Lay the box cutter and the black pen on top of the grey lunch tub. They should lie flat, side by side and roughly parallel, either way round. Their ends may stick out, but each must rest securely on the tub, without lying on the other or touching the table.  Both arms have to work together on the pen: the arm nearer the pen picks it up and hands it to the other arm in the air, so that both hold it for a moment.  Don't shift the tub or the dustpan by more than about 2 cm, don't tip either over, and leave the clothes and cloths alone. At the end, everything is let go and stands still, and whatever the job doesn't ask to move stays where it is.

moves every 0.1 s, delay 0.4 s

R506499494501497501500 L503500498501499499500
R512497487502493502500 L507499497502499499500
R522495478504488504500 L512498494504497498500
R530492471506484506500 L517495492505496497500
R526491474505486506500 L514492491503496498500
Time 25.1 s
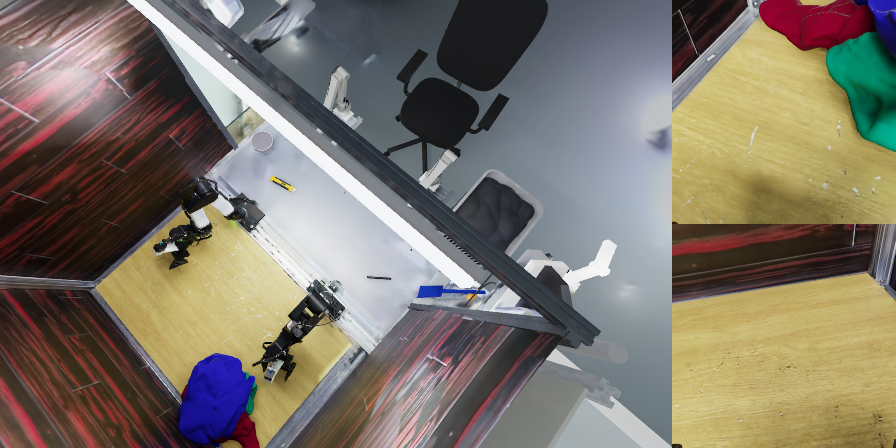C575 R299816291427527437436507577094 L429824169472542414406507534093

R527490474505485506500 L514490490503497498500
R528491473506484507500 L515491491505497498500
R524489475505485506500 L514491492504497498500
R526486473504484507500 L514489492504497498500
R527483470504483508500 L516490493505497497500
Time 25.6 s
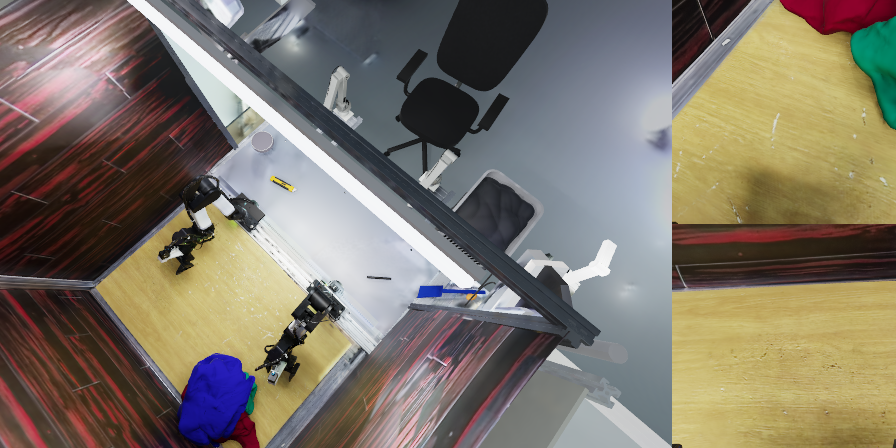C575 R307815283436528429426502567094 L434825168476548416405508531093

R524484473503485508500 L515491493504497497500
R527483473503484508500 L516489494504497497500
R529483473504483508500 L517490496505497497500
R526483476503485507500 L515490496504498498500
R529481475502484508500 L517488496504497498500
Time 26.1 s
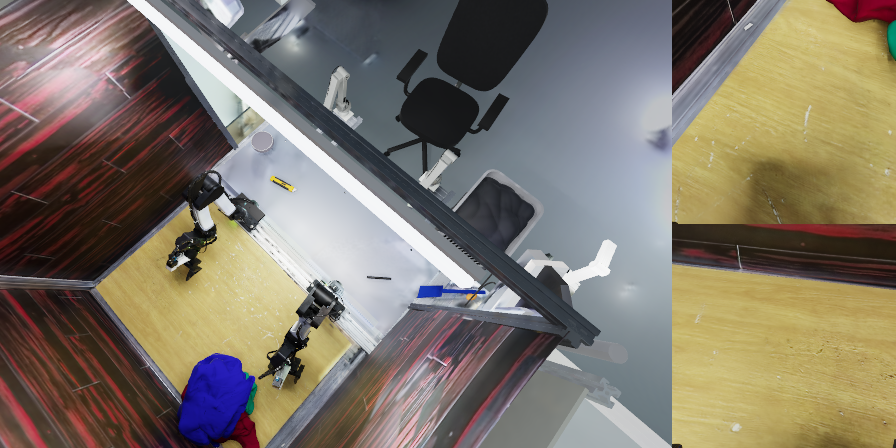C575 R318815275449531420414493551094 L441824166482554418404509527093

R532483476503483508500 L518488498505497497500
R528485478502485507500 L516488498505498498500
R531482478501484508500 L517487499505497498493
R534481479501483509500 L519488501506497498493
R530481482501485508500 L517490501505498498500
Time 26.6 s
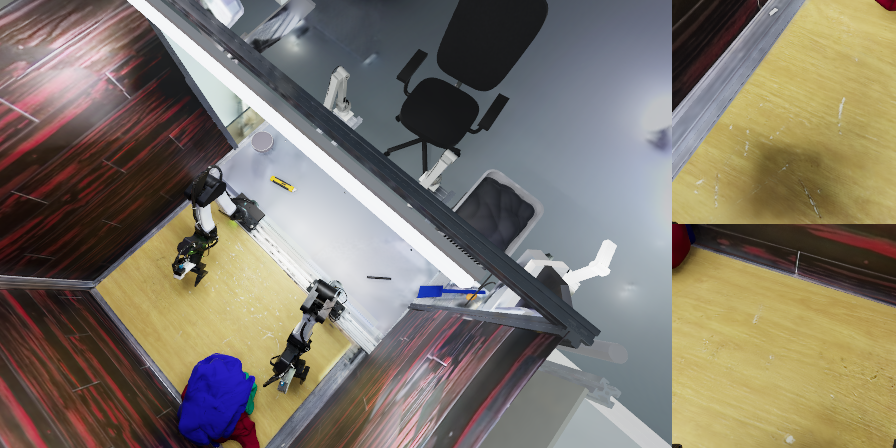C575 R328812267463533413407484533094 L447823165487560421403510523093

R533479482500484508500 L518488502505497498492
R535479482501483508500 L519488504506497498492
R532482484501485507500 L516487503505498499500
R535480485500483508500 L518486505505497499492
R538481487500483508500 L520487507506497499493
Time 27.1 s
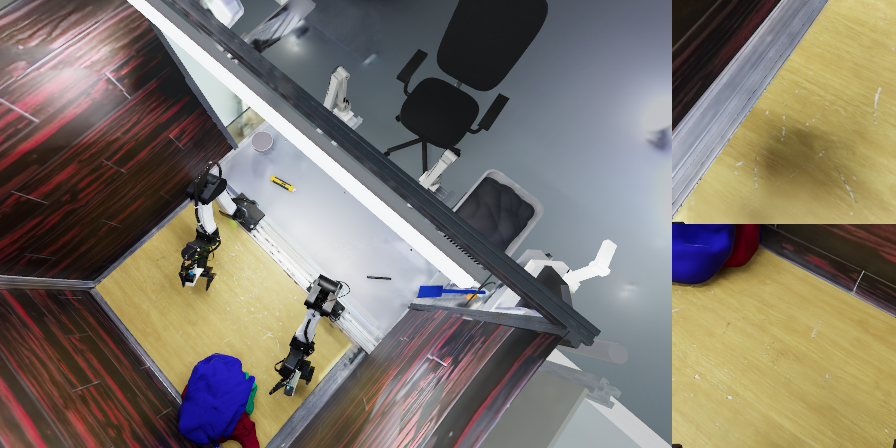C575 R341810260478535409404476514094 L454821165492566425402510519085

R534481489500484507500 L517488506505498499500
R537479490499483507500 L518487508505497499492
R539478491499482508500 L518487510506497499492
R535480492499484507500 L516487509505497499495
R538479493499483507500 L518486510505497499492
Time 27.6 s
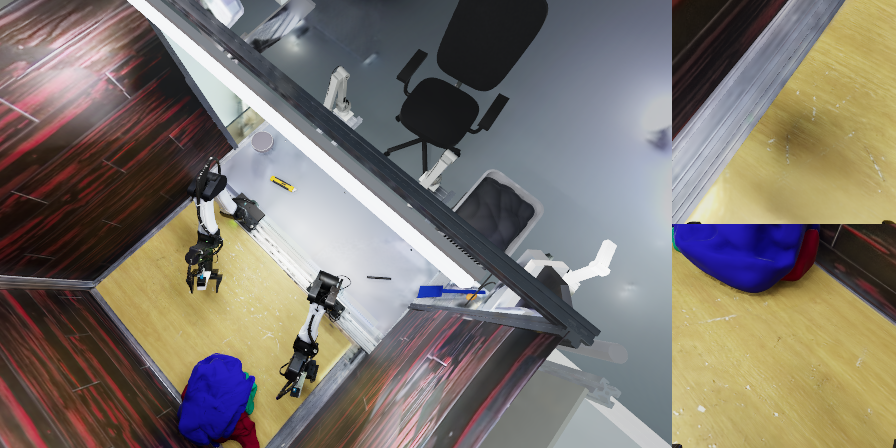C575 R354807255494538408405469493094 L461818167496571430402510515073

R540479495498483508500 L519486513506497499492
R536480496498484507500 L517487512505497500500
R538479498498483507500 L517486514506497500492
R540479499498482507500 L517487517507497500493
R536480500498484506500 L515488515506498500500
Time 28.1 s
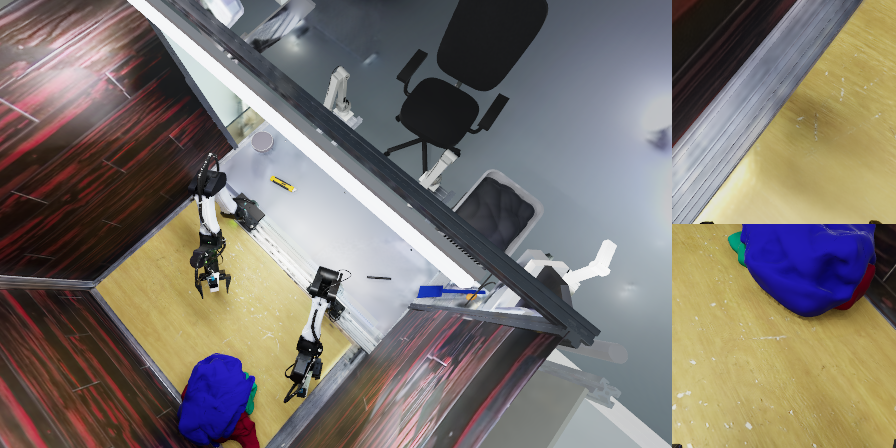C575 R367804253509540409411462475094 L468816170500576435401509511060

R539479502497483506500 L515487517506497500492
R540479505498482507500 L516487520507497500492
R536480504497484506500 L514488518506497500500
R538479506497483506500 L515487521506497501492
R539481509498482506500 L515488524507496501492
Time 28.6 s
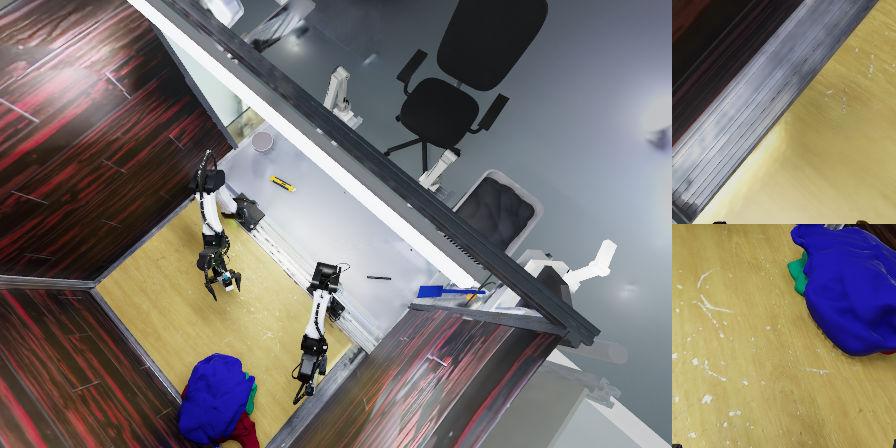C575 R381801252524542413422455457094 L474813175503581441400508506050

R535482508498484505500 L513489521506497501500
R537481510497483505500 L513488523507496501500
R539483513497482506500 L515490527508495502500
R534484512498484505500 L514491524507495501500
R535483514498482505500 L516492528508493502500
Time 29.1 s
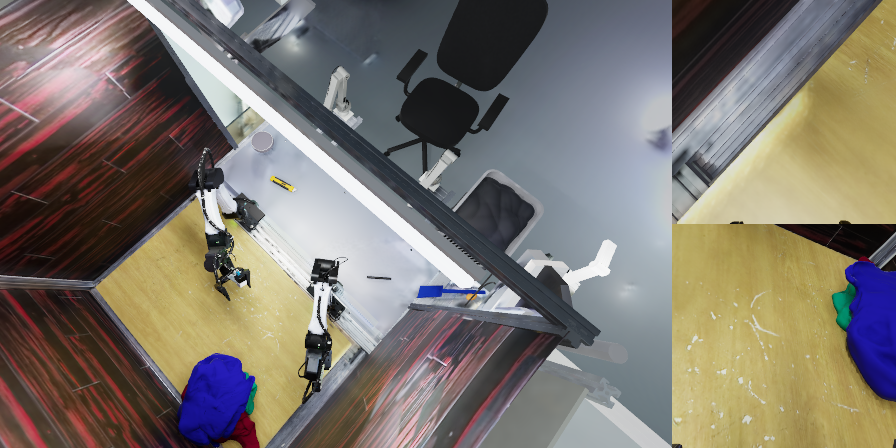C575 R395799255538545419435450442094 L480810181505585447400506501037

R537484517498481506500 L517493532510492502500
R532485515498484505500 L515494528509493502500
R535488519498482505500 L516495532510491503500
R535490521499481505500 L518498536511489504500
R530489518499484504500 L515498531509490503500
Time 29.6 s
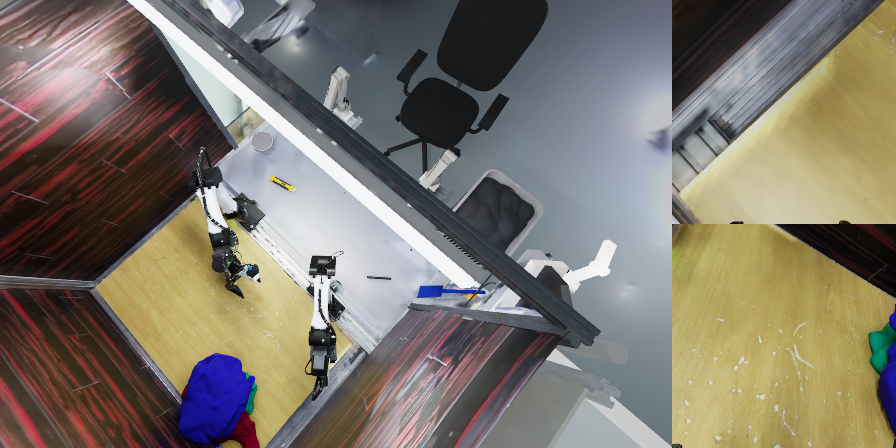C575 R407797259549549428452447431094 L485808189507589454400504493037

R531490521500482504500 L513499532510490503500
R533494524500481505500 L513500534511488504500
R528495521501484504500 L512499529509490503500
R530499524501482505500 L510499531509489504500
R530502526502481506500 L509499532509488504500
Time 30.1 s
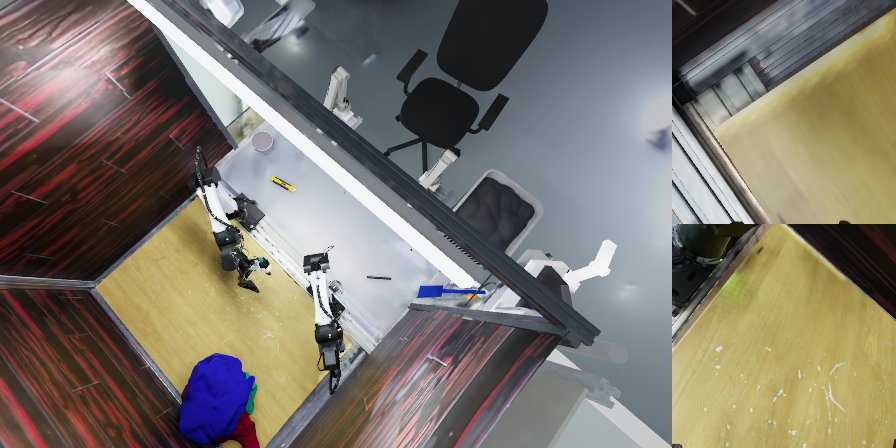C575 R420796265560553439471444423094 L493808199510593465403502477037

R526501522502484505500 L507498528508490504500
R526502526503483505500 L506498529508489504500
R526503529503481506500 L505498531509488505500
R523502525503484504500 L504497526507490504500
R524504529503482505500 L503497527507489505500
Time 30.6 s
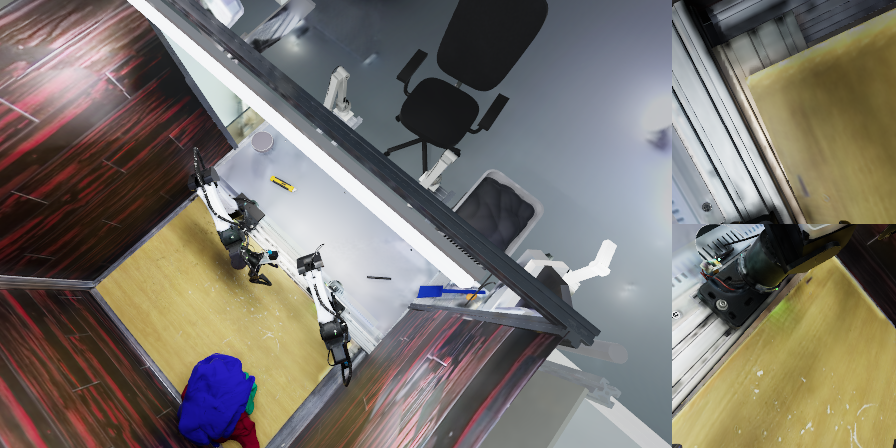C575 R430797273567558453491443418094 L499809209511596476408501461037

R523506532504481506500 L502497527507489505500
R520504527503484505500 L501496523506490504500
R520505531504483505500 L501495523506490505500
R519507534504481506500 L502494524506488505500
R517504529504484504500 L502495521505490504500
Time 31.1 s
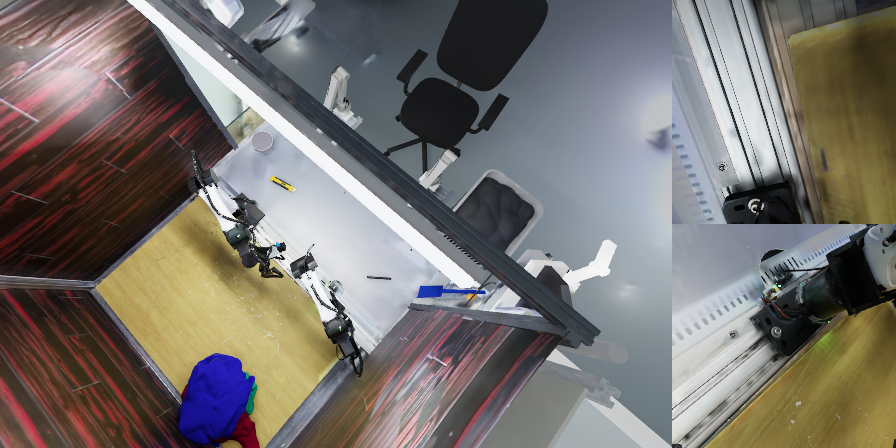C575 R439800282570564468511446417094 L502810217510598485416500446037

R517506533505482505500 L501494520505490505500
R516507537505481505500 L502494520505488505500
R514505531505484504500 L502494517504490504500
R513506536505482505500 L502494517504489504500
R512507538506481506500 L503493519504487505500
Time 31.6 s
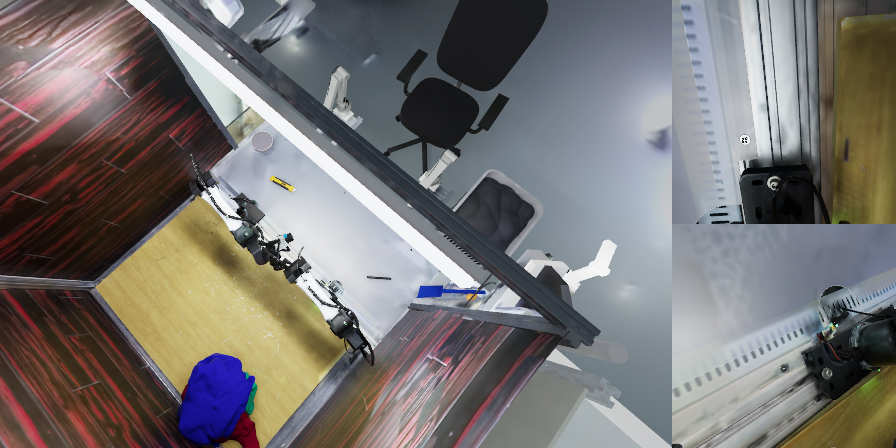C575 R446804293569570484532450419094 L506810223509599490426500432037

R511504533505484505500 L502493516503489504500
R509506537506482505500 L503493517503488504500
R507508541506481506500 L503493518503487505500
R506505535506484505500 L502494516503489505500
R505506539507482506495 L502494516503489505500
